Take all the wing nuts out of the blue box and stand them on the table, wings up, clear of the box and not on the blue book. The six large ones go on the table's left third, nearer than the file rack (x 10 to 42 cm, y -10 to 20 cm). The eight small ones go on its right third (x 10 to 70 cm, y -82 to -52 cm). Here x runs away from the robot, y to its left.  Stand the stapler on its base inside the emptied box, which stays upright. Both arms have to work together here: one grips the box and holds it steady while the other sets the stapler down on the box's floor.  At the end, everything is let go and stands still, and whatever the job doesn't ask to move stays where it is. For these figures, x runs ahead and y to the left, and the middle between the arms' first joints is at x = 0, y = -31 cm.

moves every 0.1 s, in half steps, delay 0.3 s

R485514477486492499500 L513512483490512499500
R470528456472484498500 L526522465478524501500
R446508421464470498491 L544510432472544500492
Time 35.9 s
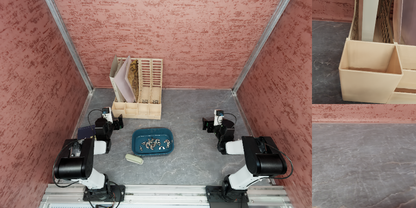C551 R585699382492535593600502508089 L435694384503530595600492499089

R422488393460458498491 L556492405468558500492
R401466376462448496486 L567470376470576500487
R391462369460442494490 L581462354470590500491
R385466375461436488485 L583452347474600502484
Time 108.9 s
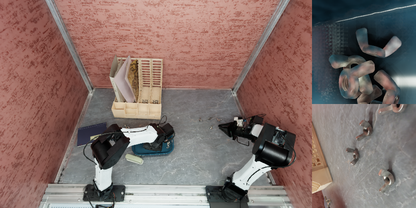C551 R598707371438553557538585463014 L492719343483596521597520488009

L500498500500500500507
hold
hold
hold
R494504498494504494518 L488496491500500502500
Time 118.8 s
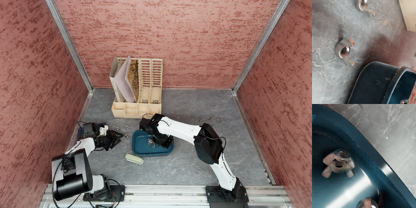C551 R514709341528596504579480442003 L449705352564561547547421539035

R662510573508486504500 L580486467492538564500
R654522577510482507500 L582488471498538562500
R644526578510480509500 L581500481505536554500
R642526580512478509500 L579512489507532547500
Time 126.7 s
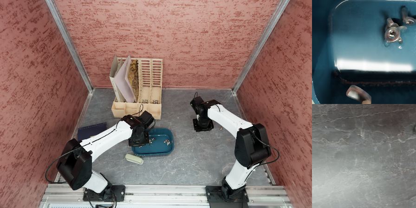C551 R564699360517598510598483506032 L477697337501599511599498512008

R400502458490438469500 L318500457484470573500
R400500458492438469500 L318508457482472573500
R400498460494438470500 L320522462480470573500
R400500460496438470500 L324530466480470573500
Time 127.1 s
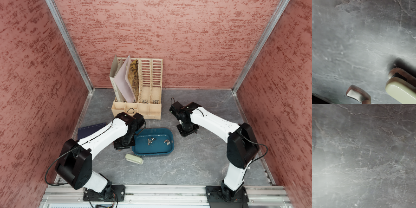C551 R543697354521597515589475539032 L450696331464593497590535525008

R404502466500442472500 L336548468478472567500
R408504471501446476500 L347562473482472561500
R437524484503460480500 L391578484489480543500
R462542498503472484500 L430588494498488528500
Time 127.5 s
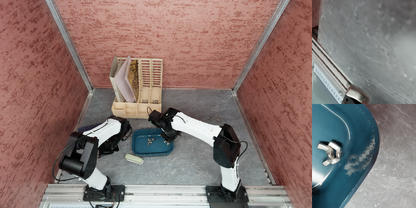C551 R524695349524595522571467562032 L426701324439576476569565531008

R498548504499484486500 L468574504505498516500
R514548509497492488500 L486558505508500508500
R518538505497496490500 L490536503508500506500
R516530505497498490500 L492524498504500506500
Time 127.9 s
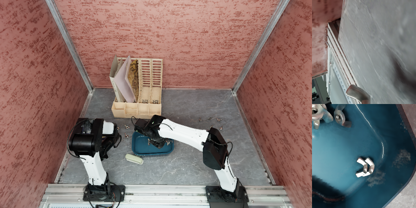C551 R509697344523592531552462576032 L406715316430553453547585526008

R510524505498498492500 L494516498506500504500
R510522503498498492500 L496516500508498502500
R510522503496498492500 L500516500510496499500
R510522503496498492500 L502516502510496499500
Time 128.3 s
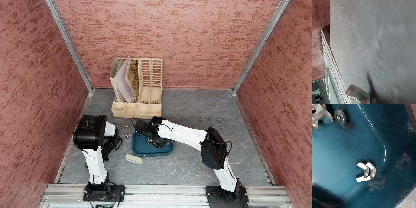C551 R509699345524592531550461577032 L405720316427550453544587523008

R510522501496498492500 L502516502510496499500
R510516501498500494500 L502516502510494499500
R506508498 L502516502510494499500
L504514502510494497500
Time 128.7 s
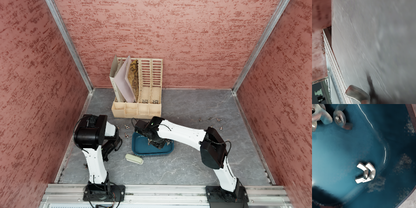C551 R509700345525592531549461577032 L405720316426549454544587522008

L504514502508496496500
L504512504508496496500
L506512504508496496500
L506512504508496496500
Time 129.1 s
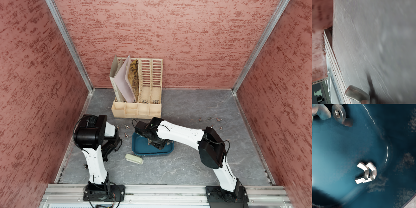C551 R511702345527591530548460578032 L404720316425548454543588522008

L506512504508496496500
R501518510502500496495 L506506502506494496514
R501538518505502490495 L506498498506492496508
R507556524503502490494 L518492501502492496500
R511568525502500492494 L530496506502490496500
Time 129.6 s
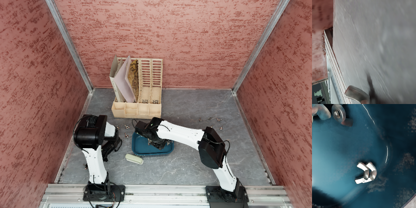C551 R511702345527591530548460578031 L404720315425548454543587523010

R513556523 L539474510498494496500
R509542521502500500500 L545456513492496498500
R503532518 L539430510490498497500
R505532516 L526402504488500501500
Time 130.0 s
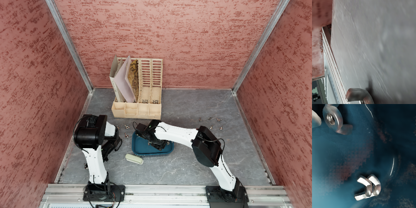C551 R513711348533590530546457577023 L405720316427549453542587527015

R511532511500498500500 L514404499490502501500
R514530507498500498500 L508414500494504504500
R508520506 L504436496490506503500
R500510504 L501450490488506505500
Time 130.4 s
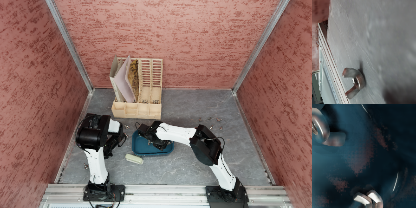C551 R515716350533589531547456577022 L411716321429554454544584531015

R498506502 L501456488486506505500
L499458488488506505500
L499458490488504503500
L499458490488504503500
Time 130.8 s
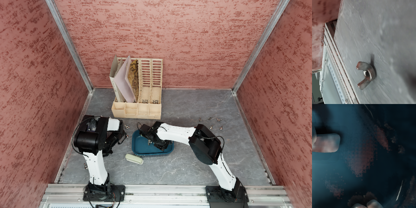C551 R516719351533589530547456577022 L412712322430555455545583532015

R500502500498498498495 L498462492490504503500
R500502500500498498495 L497470490490504503500
R500502500498500500494 L497478488490504503500
R500502498498500500494 L496486492492502504500
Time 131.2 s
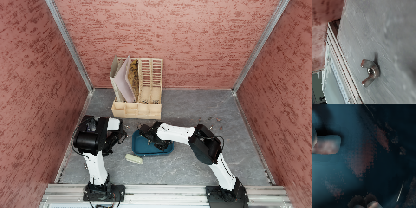C551 R516719351533589530547456577021 L413710322429554455545584531015

R498502498498500500494 L496492496496502504500
R498500498500500500495 L496496500
R498500498500500500495
R498500498500500502495
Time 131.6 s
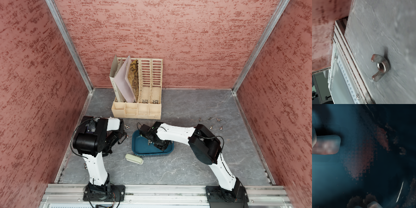C551 R516719351534589531546456577012 L413707321429552453544585528015

R498500498498500502495
R498500498498500502495
R498500498498500502495
R498500498498500502507
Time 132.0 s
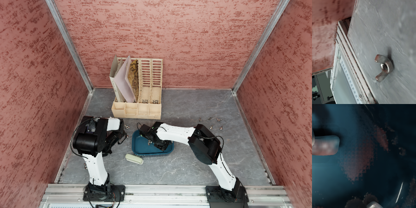C551 R516719351534589531546456577006 L412707321428551454543586527015

hold
hold
hold
hold
hold
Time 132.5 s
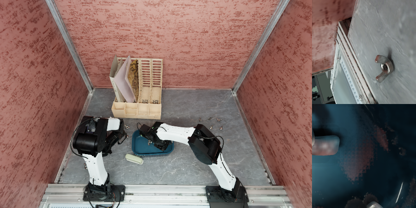C551 R516719351534589531546456577006 L412707321427551454543586527015

R498490494498500498500
R497482488498502496500
R501464486496502494500
R511450489499502490500
R507424474496504492500
R502402460494508492500 L502502498498500498500
R508386468483538511500 L512500501500504494528
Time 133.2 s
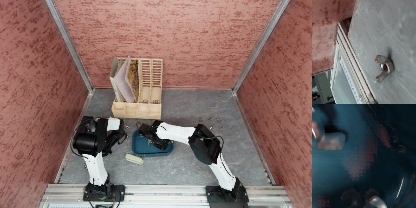C551 R516717350534590528546458578006 L412707321427551454543586527015

R521384479474566527500 L522498503501510490528
R549412511469592544500 L546492509505522480514
R572438536467610554500 L563486512510530473500
R581456549474616565500 L589480517514542463500
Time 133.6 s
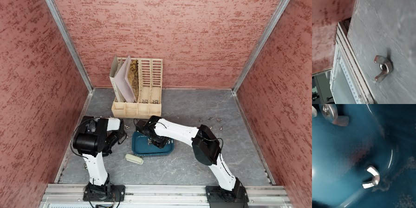C551 R512705347532593520553465577006 L413707321427551455544586527035

R573462552486616571500 L603480520515550455500
R567466556500614576500 L617482525513558451500
R558468571513614579500 L623484529511560447500
R561468584527614580500 L630486536509562444500
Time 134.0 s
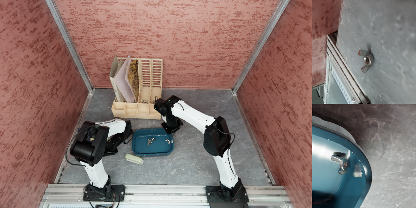C551 R524699355514599494589490545006 L421704324426561471555579525043

R567468596538616576500 L636486542509564442500
R574468598550616571500 L642488542508566438500
R580464603558614563500 L646488543506566436500
R580464599565608554500 L652486543504568434500
